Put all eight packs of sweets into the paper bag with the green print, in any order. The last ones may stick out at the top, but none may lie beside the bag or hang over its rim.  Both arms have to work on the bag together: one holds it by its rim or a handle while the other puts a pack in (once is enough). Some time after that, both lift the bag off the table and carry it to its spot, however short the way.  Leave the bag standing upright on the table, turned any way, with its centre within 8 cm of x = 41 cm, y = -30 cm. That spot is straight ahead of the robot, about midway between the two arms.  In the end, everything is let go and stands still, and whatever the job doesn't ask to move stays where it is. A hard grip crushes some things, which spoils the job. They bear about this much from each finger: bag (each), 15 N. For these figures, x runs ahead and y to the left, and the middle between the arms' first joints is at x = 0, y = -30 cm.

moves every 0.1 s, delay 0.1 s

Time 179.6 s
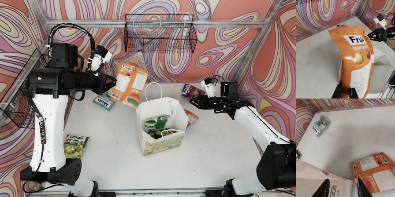C550 R558666378436555554577552537036 L473609355564556552572478435010

R506510496494509513500 L524494460507512512500
R507513496494510515500 L527498463507513514500
R504508496496508513500 L521499472506510512500
R504508496496508513500 L521504482506509513500
R503508496496509513500 L524512491505509515500
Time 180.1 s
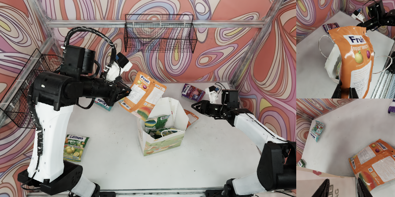C550 R562676377438554556573566517036 L487606341569559543558492419010

R503507496496508512500 L523514497504508514500
R504511495495509513500 L526517500504508514500
R505511495495509514500 L526517502505507514500
R504511495496508512500 L521513502506506513500
R504514495495508513500 L524513501506507512500
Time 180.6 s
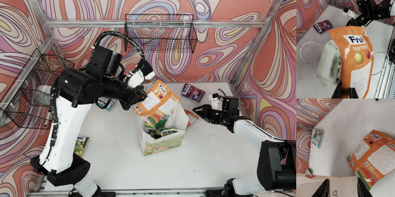C550 R565684375439553559564577498036 L501611339567566534543503410010

R504515496494509513500 L524514503506507513500
R503515496495508512500 L519513502505505511500
R504519495493508512500 L509510501504502509500
R503518495494508512500 L495508500502498507500
R504518495494507511500 L490502500502497505500
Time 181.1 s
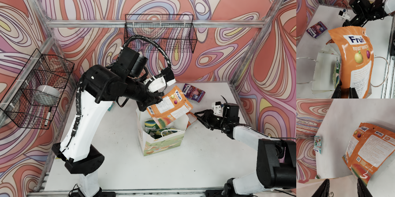C550 R568692373440551561552583481036 L513615340564571530532511406010

R501511496497504508500 L491501499502497504500
R500508497498503507500 L491501499502498503500
R499506497499503506500 L492501499501498503500
R500509495498503506500 L493499499501498502500
R500510495498502506500 L494495498
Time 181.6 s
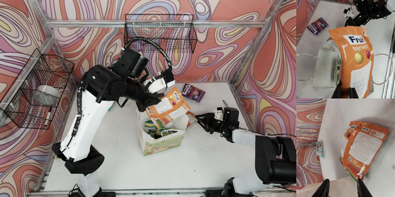C550 R570698371441551563542586470036 L511617340561573531533512406010

R501508496498502505500 L497497499
R500507496499502505500 L498499499
R499507495499501504500 L499499498
R499506495499501504500 L499499498
R498504496 L500498498
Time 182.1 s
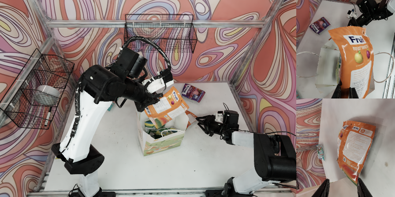C550 R571701371441551563535586464036 L510616340560573532534513407010

R497501496 L500498499
R497501496
R497501496
R497501496502497500500
R497501497
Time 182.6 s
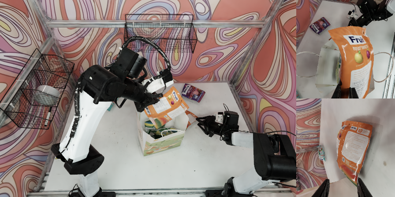C550 R571702370441550564533587463036 L510616340560573533534513407010

R498500498
hold
hold
hold
hold
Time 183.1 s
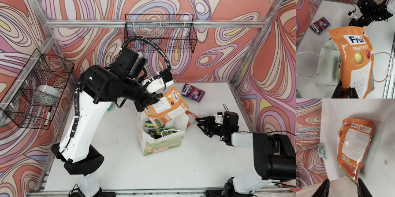C550 R570702370440549563534587465036 L510616340560573533534513407010

L500499502502494502500
L499498505504487503500
L499507507503486506500
L498517512501486508500
L499530515499489509500
